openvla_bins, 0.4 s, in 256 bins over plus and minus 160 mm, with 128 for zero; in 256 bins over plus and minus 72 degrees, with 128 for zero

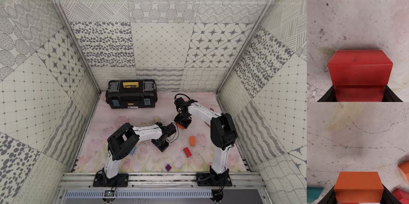R 204 173 932, -1 63 77, 77 50 -39, 59. L 45 311 881, 1 63 78, 71 55 -45, 59. Camera 903, 1 -63 -78

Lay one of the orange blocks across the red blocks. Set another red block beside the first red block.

128 128 128 128 128 128 131 129 124 124 128 128 128 134
